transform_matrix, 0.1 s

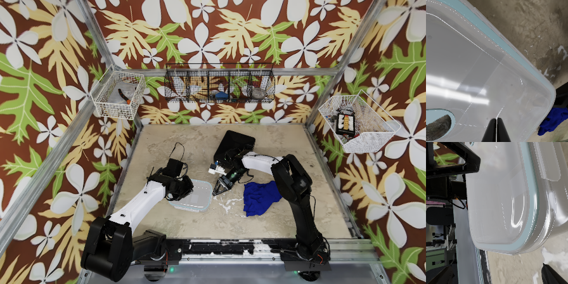R 229 56 68, -55 70 -45, 45 -20 -87, 84. L 235 178 78, 23 -40 -89, 45 -76 46, 0. Camera -104 63 864, 63 1 -78, 0 -100 -1
right matrix: 0.703 0.446 -0.554 0.229 0.682 -0.201 0.703 0.056 0.202 -0.872 -0.446 0.068; gripper: 0.084
left matrix: 0.862 0.453 0.229 0.235 0.507 -0.763 -0.400 0.178 -0.007 0.461 -0.887 0.078; gripper: 0.000

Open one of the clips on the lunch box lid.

right matrix: 0.730 0.443 -0.521 0.223 0.650 -0.212 0.730 0.077 0.213 -0.871 -0.442 0.068; gripper: 0.083
left matrix: 0.859 0.475 0.190 0.213 0.511 -0.776 -0.370 0.192 -0.029 0.415 -0.909 0.064
